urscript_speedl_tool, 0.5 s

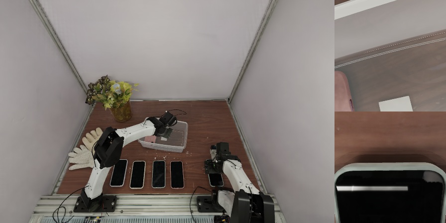R 253 853 304, 0 98 21, 100 -1 1, 74. L -30 802 524, 9 88 46, 90 12 -42, 0. Camera 871, -1 75 66, 100 2 0

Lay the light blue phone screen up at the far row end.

speedl(in_tool([-0.002, 0.000, 0.000, 0.00, -0.01, 0.00]), a=5) # right
rq_move(14) # right
speedl(in_tool([0.000, 0.000, 0.000, 0.00, 0.00, 0.00]), a=5) # left
rq_move(255) # left
